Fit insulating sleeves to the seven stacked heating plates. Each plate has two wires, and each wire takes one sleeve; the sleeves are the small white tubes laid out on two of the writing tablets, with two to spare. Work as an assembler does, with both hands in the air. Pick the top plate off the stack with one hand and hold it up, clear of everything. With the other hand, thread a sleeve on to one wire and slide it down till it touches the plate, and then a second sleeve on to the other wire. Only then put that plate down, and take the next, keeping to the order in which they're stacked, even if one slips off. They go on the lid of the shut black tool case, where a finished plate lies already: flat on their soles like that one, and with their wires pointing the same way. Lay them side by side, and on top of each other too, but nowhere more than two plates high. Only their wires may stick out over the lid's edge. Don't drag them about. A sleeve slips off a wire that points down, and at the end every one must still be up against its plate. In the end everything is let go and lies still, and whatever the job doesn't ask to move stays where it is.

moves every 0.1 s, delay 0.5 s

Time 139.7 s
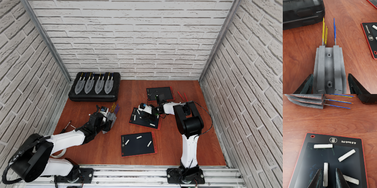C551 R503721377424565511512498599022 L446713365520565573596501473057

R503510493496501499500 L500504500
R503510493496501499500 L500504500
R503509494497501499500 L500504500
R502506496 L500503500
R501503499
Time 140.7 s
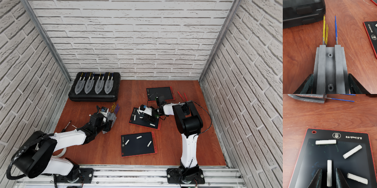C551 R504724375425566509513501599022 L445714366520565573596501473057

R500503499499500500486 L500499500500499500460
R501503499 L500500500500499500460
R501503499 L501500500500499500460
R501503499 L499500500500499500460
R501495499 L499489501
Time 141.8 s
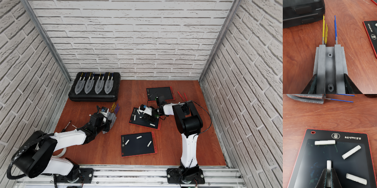C551 R503724376425565509513501599005 L445714365519567572596501473042

R492444489505493499496 L513469492505533496490
R491447482504493499496 L514468490506535496490
R490451477503492498496 L513468488507535495490
R488452472503491498496 L513469486507536495490
R488451471503491498496 L512470484507536495490
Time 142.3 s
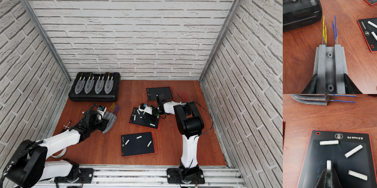C551 R504717374426567505512505599005 L442709363531568566591499458042

R488451471504492499496 L513470482507536494490
R488452470504492499496 L512473480506536494490
R487456472504492499496 L511477477505536494490
R486459474503493499496 L510479475504536494490
R485463477503494499496 L509478473504536493490
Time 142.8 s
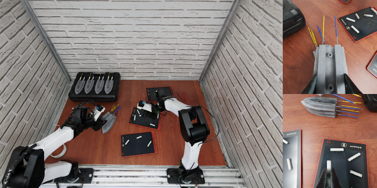C551 R502704367428569501506505600005 L441703360553567552572497431042

R485466479503495499496 L509478473504534492490
R488471485503496500496 L509480476503527492490
R487473489503497501496 L509480475502525491490
R487475492504498501496 L508480476501523491490
R486476492504498501496 L507479479501522490490
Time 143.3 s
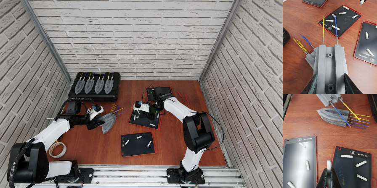C551 R497693358430572495497504600005 L441697356570565529540498408042

R486477493504498502496 L507481482501516490490
R487477495504498502496 L508483484500510490490
R489478496504499502496 L508484486499506491490
R488479497504499502496 L508483491499503491490
R487481497504499502496 L508483493499502491490
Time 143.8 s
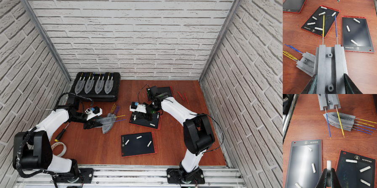C551 R493690355432573493495505600005 L441695352576564511514500401042

R488482498504499502496 L508483494499501491490
R490482499504499503496 L507485495499501492490
R493483500504499503496 L505487497499501493490
R493483500504498503496 L504490498500500495490
R493483500505498503496 L503494499500500497490
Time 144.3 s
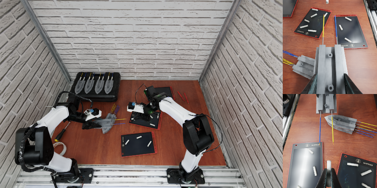C551 R490689354432573493495505600005 L441695350578563506508500400042

R493483500505498503496 L501498499
R495486499504498502496
R497488499503499502496
R499491499502499502496
R500493499
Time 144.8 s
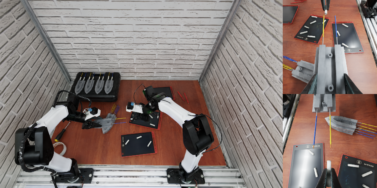C551 R490688354432573493495505600005 L443691349582558505507499400042

R500496499
R500498499
hold
hold
hold
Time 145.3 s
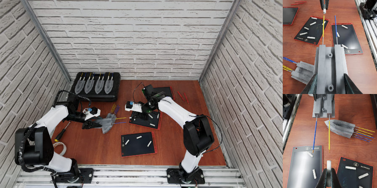C551 R488685354431572495494502600005 L443691349582557505507499400042

hold
R497500499
R494500499
R492499500
R490500501
R492501502
R495504502
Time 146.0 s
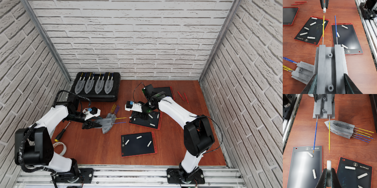C551 R488685354431572494493501600005 L443691349582557505507499400042

R497505503
R497506503
R497506503
R497506503
R497506503
R498506502
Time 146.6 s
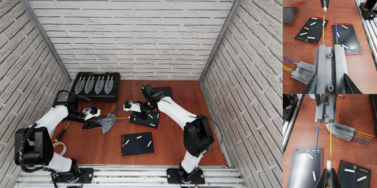C551 R486683353430571494492500600005 L443691349582557505507499400042

R499506502
R499504501
hold
hold
hold
R498501500
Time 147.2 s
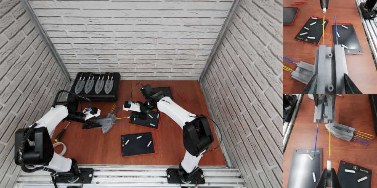C551 R486684354430571494493501600005 L443691349582557505507499400042

R495501500
R493501500
R495500501
R498500502
R500500503
R501500502
R501500502
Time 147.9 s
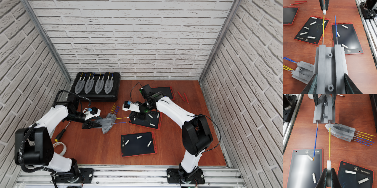C551 R484685354430571493493502600005 L443691349582558505507499400042

R501500502
R501500502
R501500502
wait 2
R487501500
R474503498
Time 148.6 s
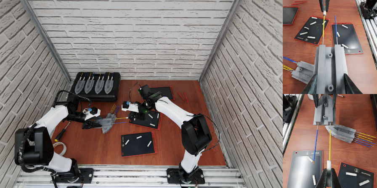C551 R483685354430571494493502600005 L443691349582558505507499400042

R462504497
R462505497
R468503500
R478501500
R482500500
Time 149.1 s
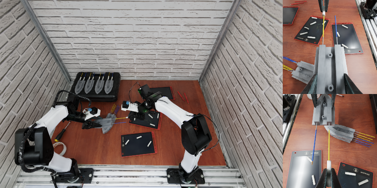C551 R481685354431572494493501600005 L443691349582558505507499400042

R484500500
R484501499
R485501499
R488501500
R488501500
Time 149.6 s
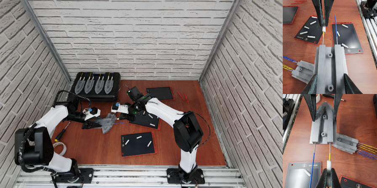C551 R468687353431572494493501600005 L442691349581558505507499400042

R489501499
R489501499
R491501500
R494501500
R497501500
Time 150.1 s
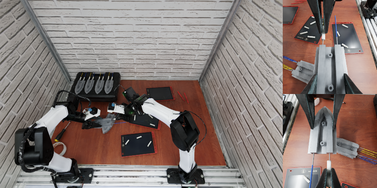C551 R464687353431572494493502600005 L442691349581558505507499400042

hold
hold
hold
hold
R499500500501500500514
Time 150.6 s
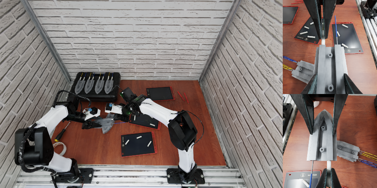C551 R461687352431572494493502600005 L442691349581558505507499400042

R499501500501500500513
R499501500500500500510
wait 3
R510490500
R519478501
R532475501500498500500
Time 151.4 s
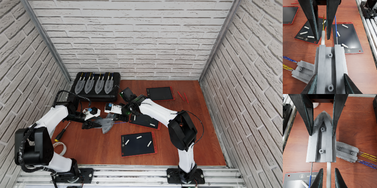C551 R461687353430572495493501600017 L442691349581558505507499400042

R543472502501496502500
R551471500501494503500
R539477495500493503500
R538488488499491503500
R540497484498490503500
R548499484498489503500
R538493487499491504500
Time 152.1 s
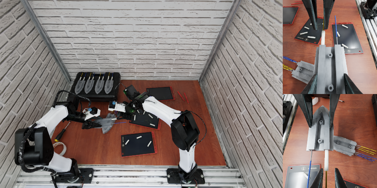C551 R470683356431573496494501600017 L442691349582558505507499400042

R530501483500490505500
R524512475499489505500
R525523470498488505500
R518513479500491505500
R514513483502492507500
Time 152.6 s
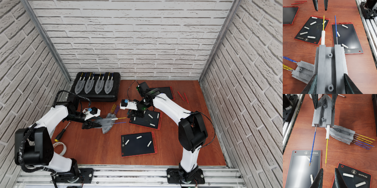C551 R487684357431572491488501599017 L442691349582558505507499400042

R509515483503492508500
R510524478502491508500
R508516484502493507500
R507516486502493507506
R506520487502493507506
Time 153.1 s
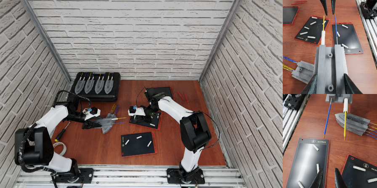C551 R493694350433572482479505598017 L442691349582558505507499400042

R508527484500493506500
R507526485499494505500
R505523489499495505500
R503518492499496505500
R503515493498496505500
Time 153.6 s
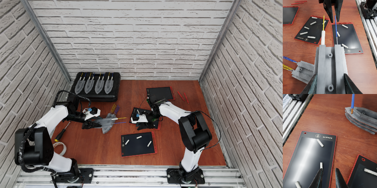C551 R496706344432569478470501595022 L442691349582558505507499400042

R503513493498497505500
R504510492497497504500
R504508492497498504500
R503507492497498503500
R504507492496498503500
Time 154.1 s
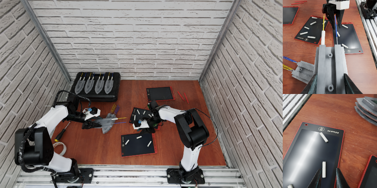C551 R497715342432569475465500594022 L442691349582558505507499400042

R504508491496498503500
R504506491496499503500
R504502491496499503500
R504499492496500503500
R504498492496500503500
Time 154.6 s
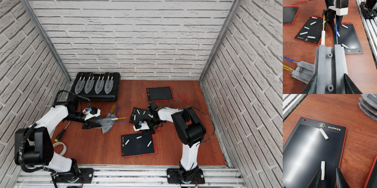C551 R498719342432568474463498593022 L442691349582558505507499400042

R504499492495500502500
R504499491495500502500
R503498492495500502500
R503499492496499501500
R502499494
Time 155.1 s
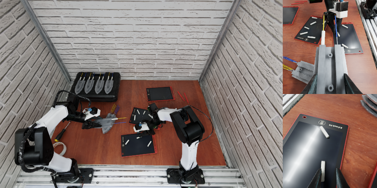C551 R498721342431568474462497592022 L442691349582558505507499400042

R501500496
hold
hold
hold
hold
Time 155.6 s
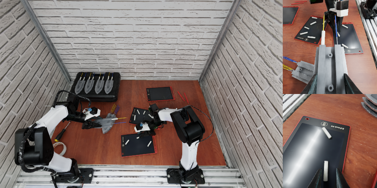C551 R499721340430565471461500592022 L442691349582558505507499400042

R501504500
R501506499
R501507499
R500508501
R499508503
R499507504
R499504505
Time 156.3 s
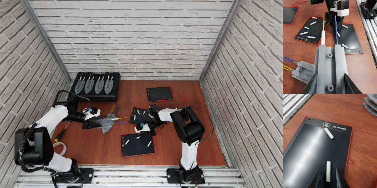C551 R499721339430565469461502592022 L442691349582558505507499400042

R498501505503501501500
R499501505
R499500504
R499500505
R499500504
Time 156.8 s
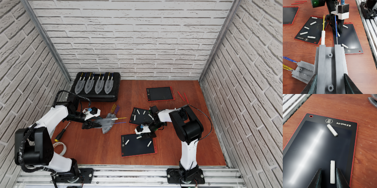C551 R499724338431565469461503592022 L442691349582558505507499400042

R500500504
R500500502
R501500501
hold
hold
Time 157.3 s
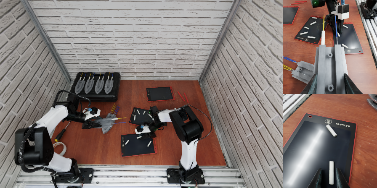C551 R499724338429564470461501592022 L442691349582558505507499400042

R501502501501500499491
R501503501501500499491
R501503500501500499481
R501503501501499499486
R501503501
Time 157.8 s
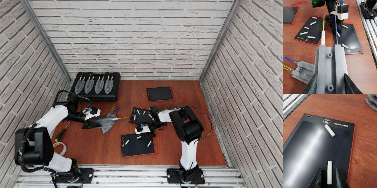C551 R499724339429564470462501592021 L442691349582558505507499400042

R501503501
R501503501
R501489501501501498496
R501476501501503498496
R500457503501507497496
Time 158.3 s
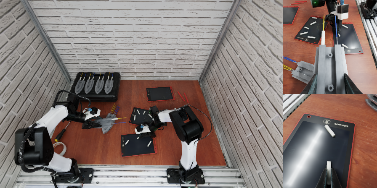C551 R499724339430565471462501593005 L442691349582558505507499400042

R497439505501511498496
R495427508500515497496
R493423512498518497496
R490427511497518497496
R487434509495517496496
R481451505494514496496
R475464502494512497496
R478479498495508499496
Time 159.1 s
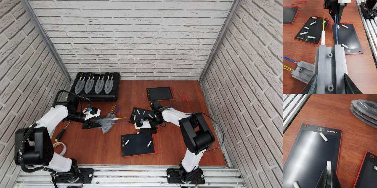C551 R499704343429569485475496597005 L442691349582558505507499400042

R483487498496505500496
R487490500498503501496
R486490501
R487491501
R488492501500500503496
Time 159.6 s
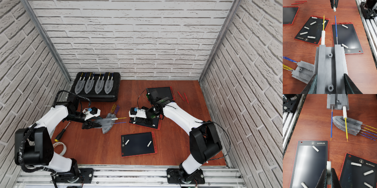C551 R492687346432573494491499600005 L442691349582558505507499400042

R490492502500500504496
R490491502501499504496
R490491502501499504496
R490491502501499504496
R491492501501499504496
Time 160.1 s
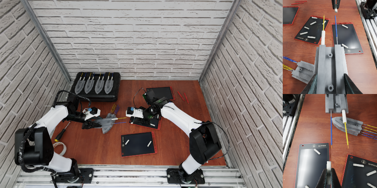C551 R491687346433574495494502600005 L442691349582558505507499400042

R494493501501499503496
R496495499
R497496499
R498498498
hold
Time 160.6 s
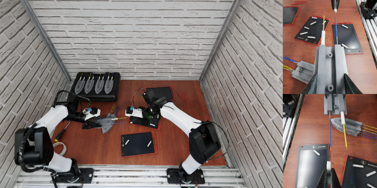C551 R489686347432573496495501600005 L442691349582558505507499400042

hold
hold
hold
R498501500
R495501500
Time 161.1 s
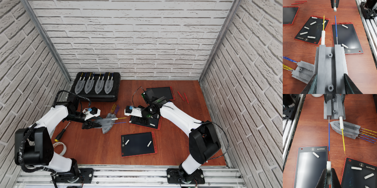C551 R488685347431572495494500600005 L442691349582558505507499400042

R493501500
R492501502
R495501503
R498501503
R500501503
R501501502
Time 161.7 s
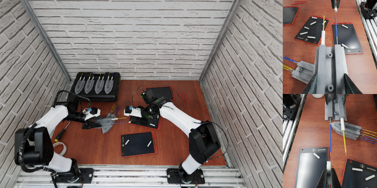C551 R487685346431572494493501600005 L442691349582558505507499400042

R501501502
R501501502
R501501502
R501501502
R501501502
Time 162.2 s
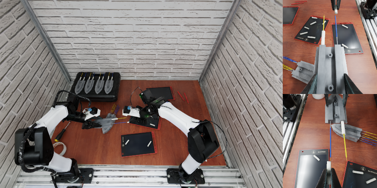C551 R485685346430571495493501600005 L442691349582558505507499400042

R501501502
R501501502
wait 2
R497501501
R494501500
R493501500
R495500500
R498499501
hold
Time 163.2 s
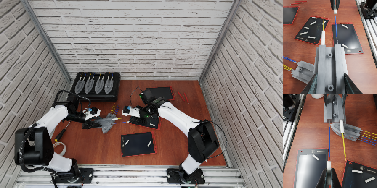C551 R485685347431572495494501600005 L442691349582558505507499400042

hold
hold
R487501499
R473503498
R463504497
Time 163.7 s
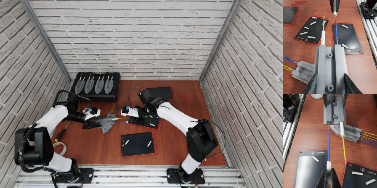C551 R484685347431572495494501600005 L442691349582558505507499400042

R463504498
R469503501
R478500502
R482501501
R485501501
R485501501
R487501501
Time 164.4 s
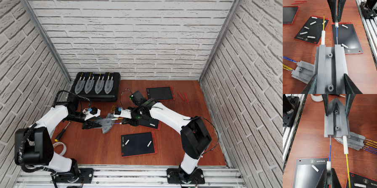C551 R472687345431572494492501600005 L442691349582558505507499400042

R489501501
R490501501
R490501501
R490501501
R492501501
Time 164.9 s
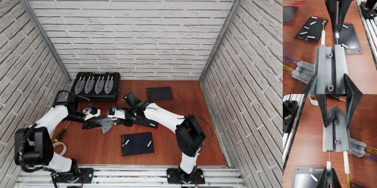C551 R465687345431572495493501600005 L442691349582558505507499400042

R495501501
R497501501
R498500502
R498500501
R498500501
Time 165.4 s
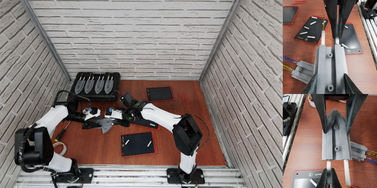C551 R462688345431572495493501600005 L442691349582558505507499400042

R498500501
R498500501
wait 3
R499500500500500501514
R499500500500500501513
R499500500500500500510
R502501499
R503502498
R503501499
